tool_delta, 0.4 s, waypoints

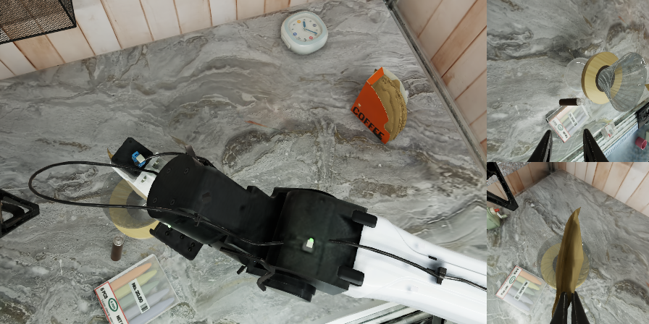R -107 482 140, -64 65 40, 52 -1 85, 5. L -318 538 130, 44 85 30, 88 -47 3, 31. Camera 756, 0 93 36, 100 0 0

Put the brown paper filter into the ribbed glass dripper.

R512492504499503502496 L500500500500500500501
